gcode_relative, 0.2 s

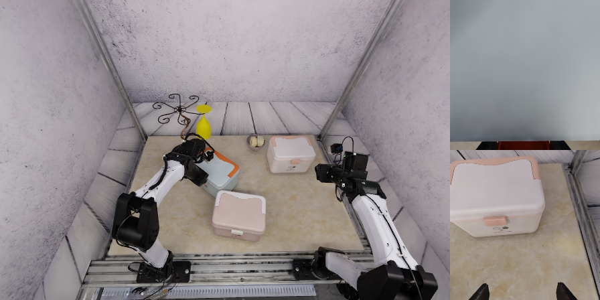R 329 -352 246, 76 -5 -65, -7 -100 0, 58. L 353 173 144, 29 -24 -93, -65 -76 0, 43. Camera -121 75 900, 65 -2 -76, -2 -100 1

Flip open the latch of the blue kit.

T1 G91 G1 X0.0 Y0.0 Z0.0 A0.0 B0.0 C0.0 S58.9
T2 G91 G1 X1.1 Y0.6 Z-2.1 A0.0 B0.0 C0.5 S40.3
